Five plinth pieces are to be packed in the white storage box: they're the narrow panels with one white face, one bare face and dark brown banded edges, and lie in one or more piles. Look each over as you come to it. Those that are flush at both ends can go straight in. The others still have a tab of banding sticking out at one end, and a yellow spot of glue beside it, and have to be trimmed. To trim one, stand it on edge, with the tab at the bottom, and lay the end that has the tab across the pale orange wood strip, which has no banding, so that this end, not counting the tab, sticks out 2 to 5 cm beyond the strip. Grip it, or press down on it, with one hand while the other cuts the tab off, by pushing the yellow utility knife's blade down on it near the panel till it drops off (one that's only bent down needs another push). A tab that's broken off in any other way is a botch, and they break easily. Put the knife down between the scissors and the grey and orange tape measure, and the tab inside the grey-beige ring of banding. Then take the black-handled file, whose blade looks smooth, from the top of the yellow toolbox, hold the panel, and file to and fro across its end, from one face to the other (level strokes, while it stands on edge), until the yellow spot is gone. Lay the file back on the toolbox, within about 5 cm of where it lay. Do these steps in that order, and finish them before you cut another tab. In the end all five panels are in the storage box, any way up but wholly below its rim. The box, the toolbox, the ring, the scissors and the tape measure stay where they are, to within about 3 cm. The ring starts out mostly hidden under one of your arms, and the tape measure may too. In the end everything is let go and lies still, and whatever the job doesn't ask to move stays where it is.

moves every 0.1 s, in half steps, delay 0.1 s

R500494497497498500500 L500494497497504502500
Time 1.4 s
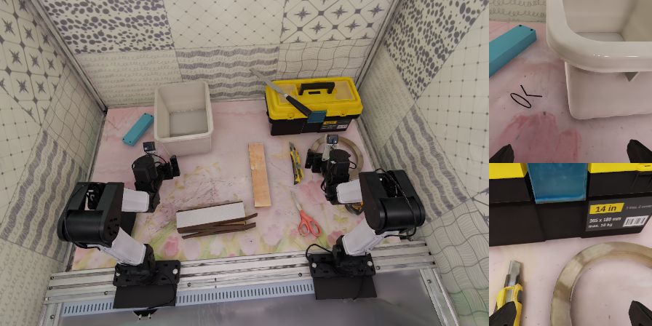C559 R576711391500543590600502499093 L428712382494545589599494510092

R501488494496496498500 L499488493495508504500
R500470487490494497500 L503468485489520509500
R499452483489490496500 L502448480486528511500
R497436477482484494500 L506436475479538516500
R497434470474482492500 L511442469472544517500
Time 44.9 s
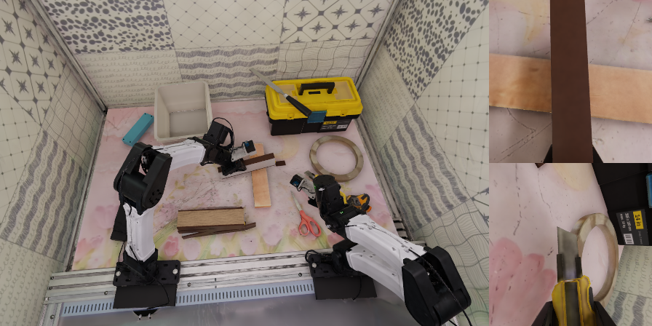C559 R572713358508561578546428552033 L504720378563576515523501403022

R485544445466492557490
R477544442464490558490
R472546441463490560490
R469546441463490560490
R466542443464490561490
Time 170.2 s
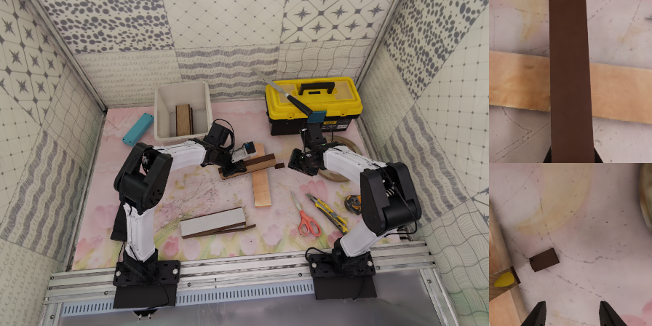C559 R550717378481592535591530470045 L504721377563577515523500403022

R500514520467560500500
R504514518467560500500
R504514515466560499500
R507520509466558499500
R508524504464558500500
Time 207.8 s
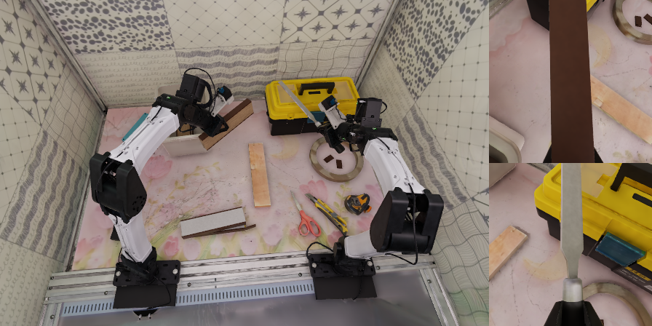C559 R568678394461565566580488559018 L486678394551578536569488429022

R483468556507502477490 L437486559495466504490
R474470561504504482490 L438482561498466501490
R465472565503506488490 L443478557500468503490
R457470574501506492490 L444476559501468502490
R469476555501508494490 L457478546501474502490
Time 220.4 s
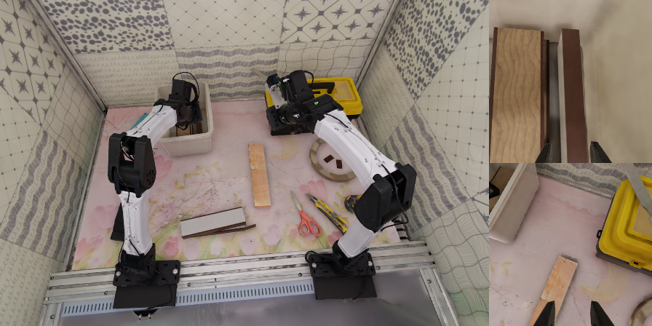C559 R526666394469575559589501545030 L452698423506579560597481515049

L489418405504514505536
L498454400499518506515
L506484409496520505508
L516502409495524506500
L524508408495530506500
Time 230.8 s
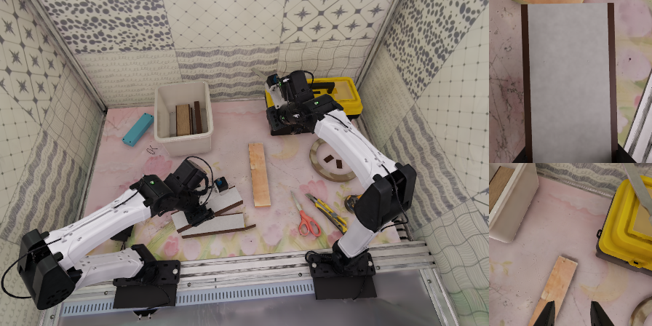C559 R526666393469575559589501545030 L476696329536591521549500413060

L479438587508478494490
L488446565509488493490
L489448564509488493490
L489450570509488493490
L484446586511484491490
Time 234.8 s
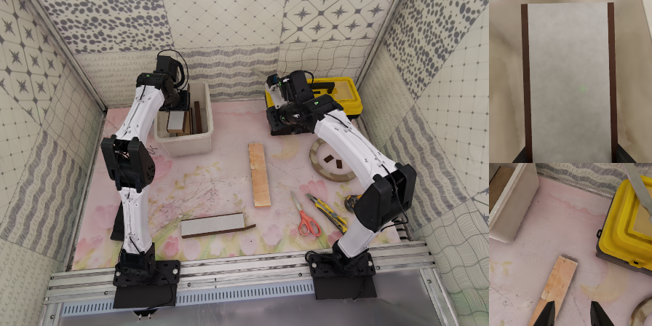C559 R526666393469575559589501545030 L442687423498587549600501504060

L485472539521476501490
L488472540520478500490
L491468540520480500490
L494462538520486500490
L492460532518490501490
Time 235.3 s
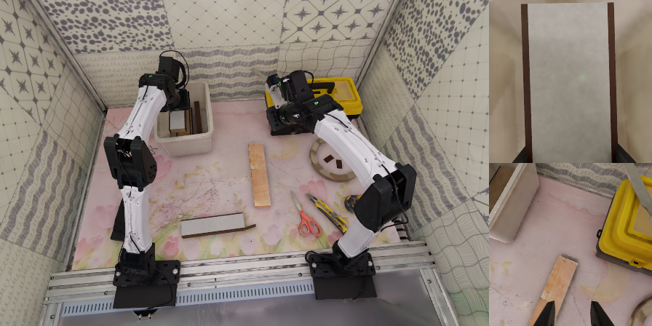C559 R526666393469575559589501545030 L441689426492586550599500514060

L494462525517494502490
L494464522517496502490
L494466522515496503490
L494466522516496501490
L496468521514498502490
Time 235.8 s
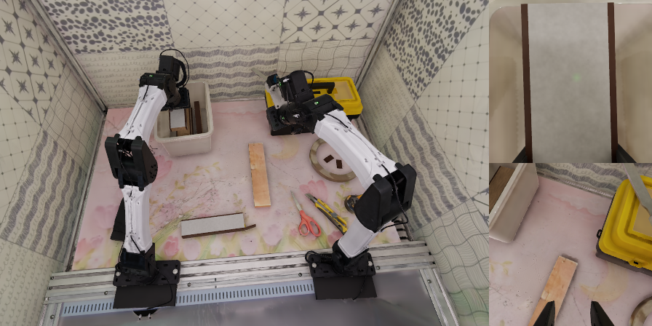C559 R526666393469575559589501545030 L441688427491585551599501516060

L496472518513498500490
L497478512510498500490
L499488506
L498492501
L499494498
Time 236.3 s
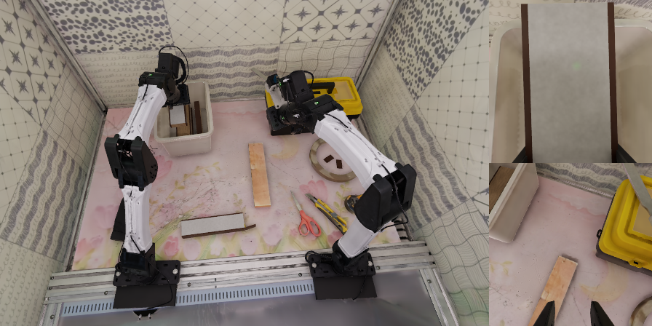C559 R526666393469575559589501545030 L440685430490582556598500517060

L500496497
L500496497
L500496497
L500496497
L500496497
L500496497
L500496497
L500496497
L500496497
L500496497
L500496497
L500496497
L500496497
L499510498496502501490
L499526498492502499490
L499558498483502498490
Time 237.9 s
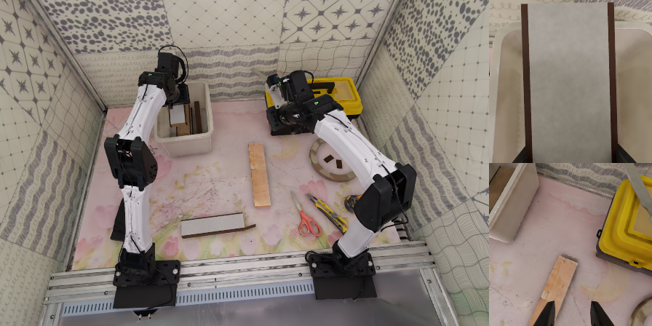C559 R526666393469575559589501545030 L440684429490582556598500518060

L498586501478502497490
L501584502479502496490
L501608502475502497490
L497616500472502497490
L497604500475502497490
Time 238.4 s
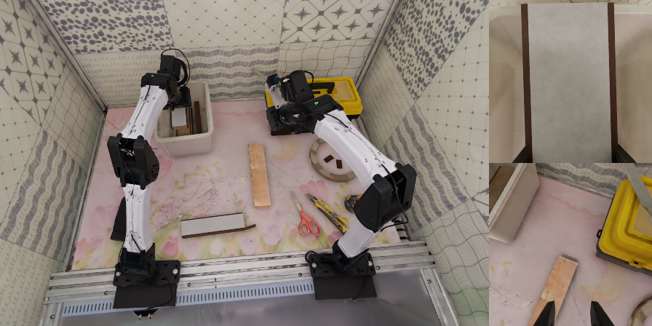C559 R526666393469575559589501545030 L441691430492586551599500516060

L494604499478500497490
L496594498480500498490
L497580500485500497490
L497588500486500498490
L496594498486500498490
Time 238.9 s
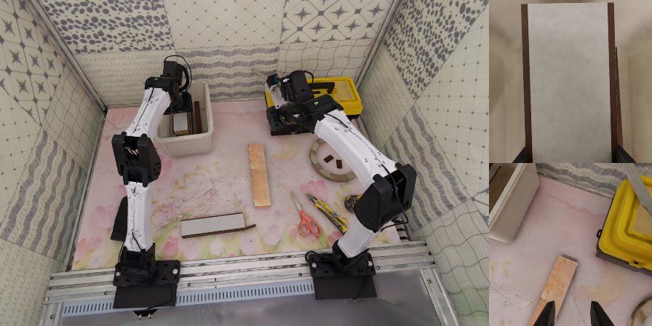C559 R526666393469575559589501545030 L441699430493588547599500516060

L496594498486500498490
L496576501489500499490
L496566505492500499490
L495568504492500499490
L494574499489500499490
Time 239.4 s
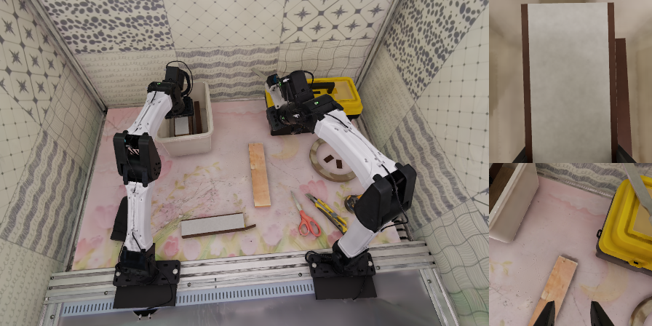C559 R526666393469575559589501545030 L441704430493589546599500516060

L493572498489500499490
L494566499489500499490
L494564499490500500490
L496562498489500499490
L495562496489500499490
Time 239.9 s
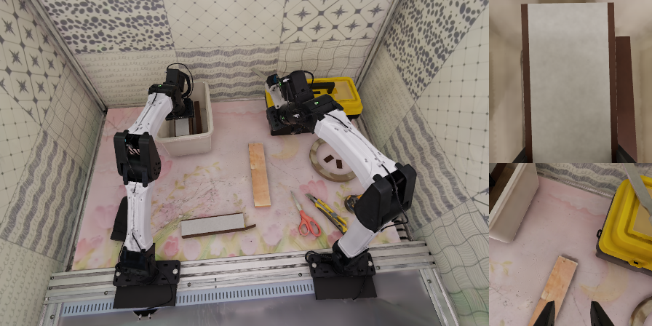C559 R526666393469575559589501545030 L441706430493589546599500516060

L495560496489500499490
L495560496489500499490
L496558495489500499490
L496554495489500499490
L498542494490500500490
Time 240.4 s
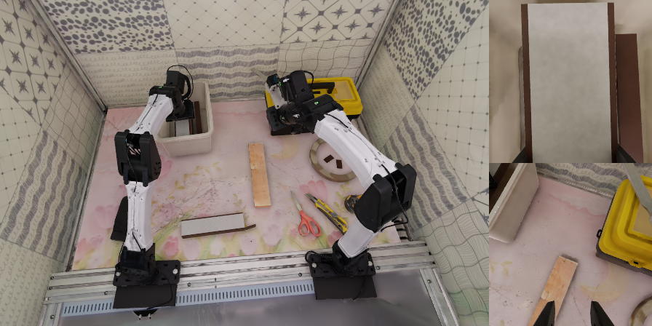C559 R526666393469575559589501545030 L441711430493590543599500516060

L499520496
hold
L502490499
L502488499
L500490500
L502490499
L500488500
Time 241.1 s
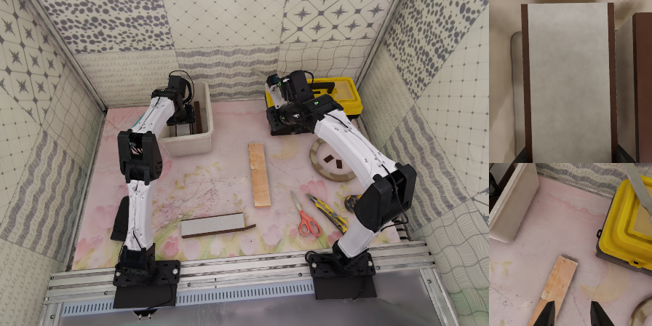C559 R526666393469575559589501545030 L441715429493591540599500516060

L501488502
L501488502
L501488504
L501490504
L501490504
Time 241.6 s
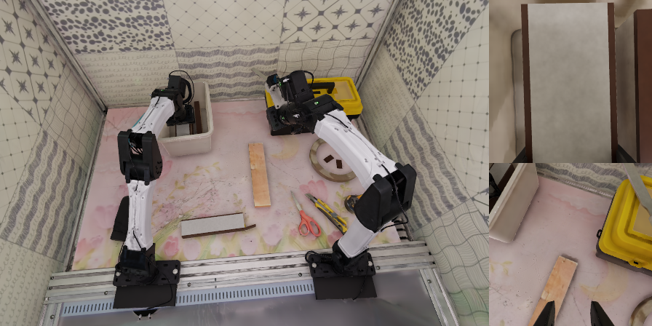C559 R526666393469575559589501545030 L441715429493591540599500516060

L501494502
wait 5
L498502501
L498508501
L498514501
L500516500
L500520500
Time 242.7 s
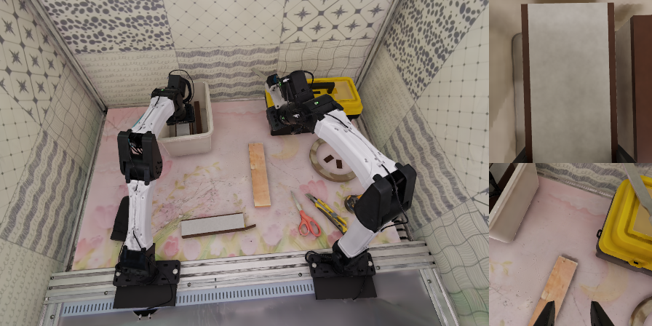C559 R526666393469575559589501545030 L441715429493591540599500516060

L500520500
L500520503
L500522500
L500526497
L501530494
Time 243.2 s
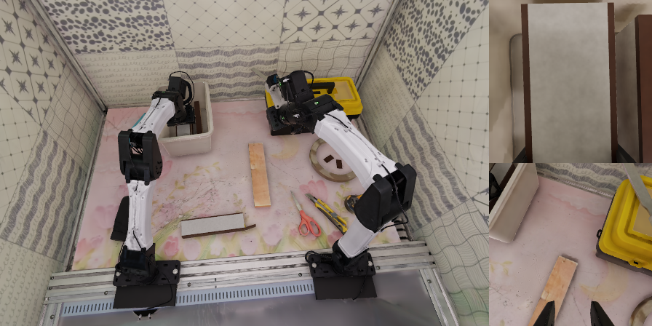C559 R526666393469575559589501545030 L441716430493590542599500517060

L500500500500500500490
hold
hold
hold
L500500500500500500514
L500500500500500500511
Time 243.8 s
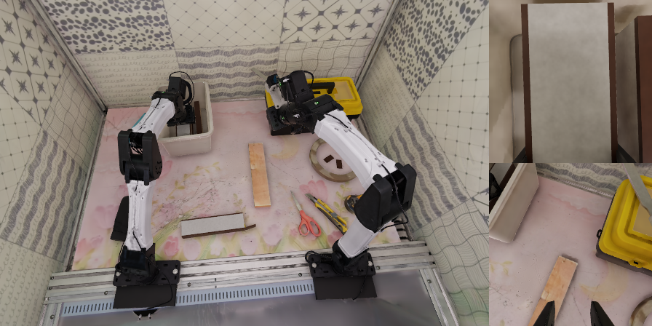C559 R526666393469575559589501545030 L440716430493590542599500517060

L500502500500500500510
hold
L500506497
L500506497
R497506492499496498500 L500500497
R492512483499494498500 L500492497
R482530461498486497500 L501474494
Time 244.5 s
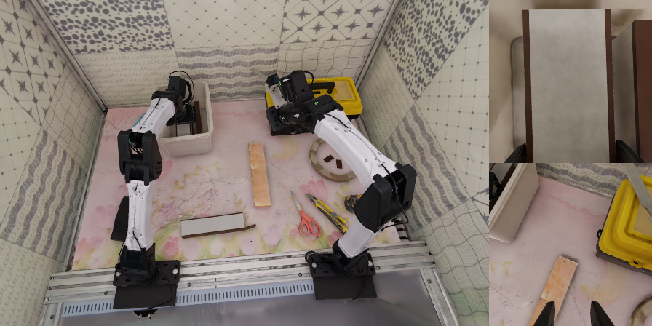C559 R526667393469575558589501546030 L441716431493590543599500517070

R473538442499478496500 L501456492
R465540436502474499540 L506440478500500500500
R461534437504472499540 L510430464501500502500
R464526447506474501536 L511434459
R465524451506476501516 L518436448500500503500
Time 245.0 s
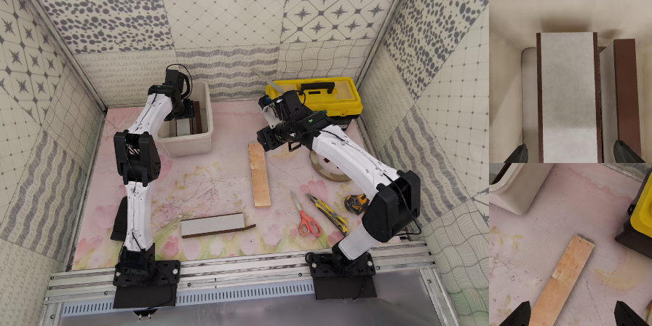C559 R521678379465579550581499558077 L441703429493588548599498517070

R465524451505476504508 L521448443500500503500
R464530447504476502500 L522456434495498504500
R471516467504482502500 L515474451
R470518465504480502500 L509472450498500504490
R468522459504478502500 L505478438496504505490
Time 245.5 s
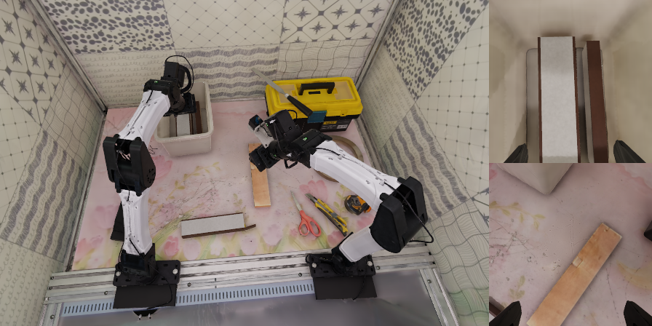C559 R516684370460580545573498568085 L445689422494585552599498516067

R467534447503476500500 L504474431496506505494
R463536440501474502500 L502464428502514503500
R463534443503474500500 L495470422502520503500
R464532444504476502500 L489484417500524503500
R463530445502476503500 L490492422498530501500
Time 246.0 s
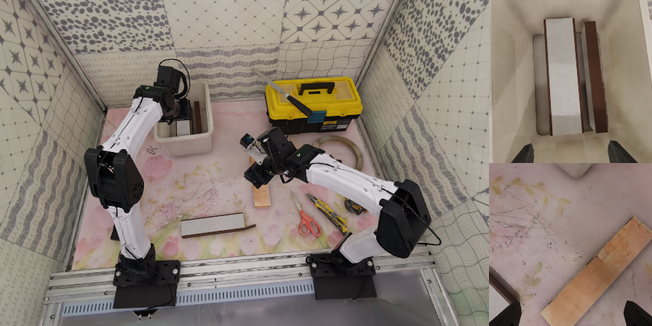C559 R510693357456582537562498579085 L445681405495585553600499509061

R465530449502476503500 L485500423498534501500
R465530449502476503500 L481504421497536502500
R472518464502482503500 L490508445498530501500
R473518462502482503500 L494504444498532501500
R472520464502482503500 L494510437497534500500
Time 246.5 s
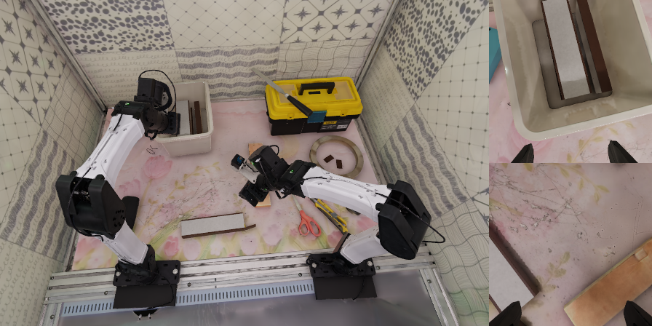C559 R505699347452582531551497586085 L441677391503584555600501494061

R469532451500478500500 L487512419494536499500
R476522463500482500500 L490508439494530499500
R476524466500480500500 L494506437494532499500
R477530464499480498500 L496516427491538502500
R476538456498476497500 L492526412488538501500
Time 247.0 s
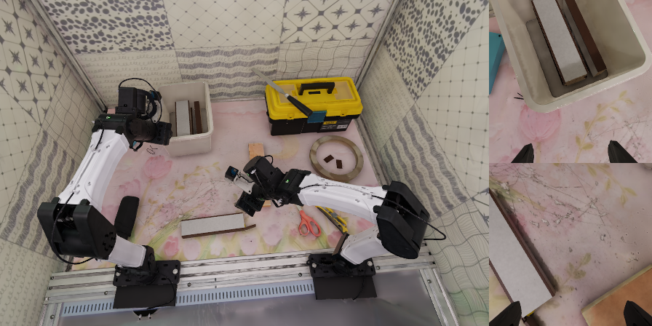C559 R501703339449582526541497591085 L436674379511582556598502479061

R475544451496472495500 L492518405488544501500
R475546451496468495500 L493512404490550500500
R479536463498474497500 L499518424489544499500
R479536463496472495500 L505524425486548498500
R479534466496470495500 L509526427486552498500
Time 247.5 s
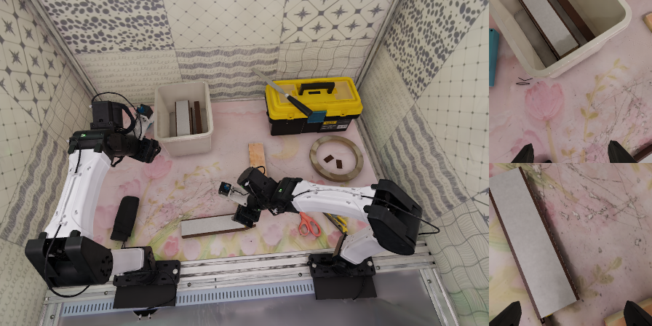C559 R498709331448584517526497597085 L432671365519582553591505459061

R482530471496474495500 L509528440485542497500
R483530475496472495500 L510522439486546495500
R481524479496470498500 L513520442488546494500
R481522482496474498500 L512518450489542493500
R479520486497472500500 L516512455492542493500
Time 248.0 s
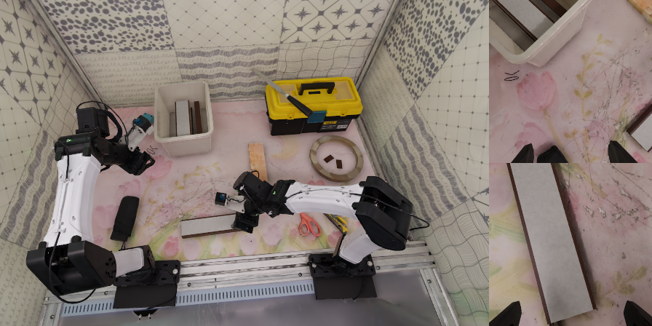C559 R496715327450586507511498599085 L429672356528585545580505441061

R478512492498474501500 L516506459492542493500
R478512494498474501500 L515504463494540492500
R480510498497480500500 L515504471494534492500
R483510498497480500500 L516508472493532491500
R486510498496480498500 L516510475490534490500
